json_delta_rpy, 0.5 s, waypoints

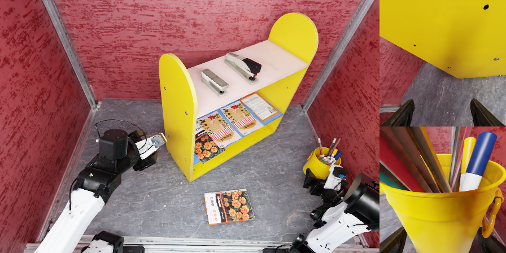R 295 -472 77, 97 -15 -19, -16 -99 -2, 86. L 298 192 258, 79 -40 -47, -61 -52 -60, 67. Camera -133 64 871, 64 -1 -77, 1 -100 2

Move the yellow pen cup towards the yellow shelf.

{"right": {"position": {"x": 59.4, "y": 25.0, "z": 1.4}, "rotation": {"roll": -1.2, "pitch": -1.3, "yaw": -22.8}, "grip": 0.52}, "left": {"position": {"x": -0.1, "y": 0.0, "z": 0.2}}}
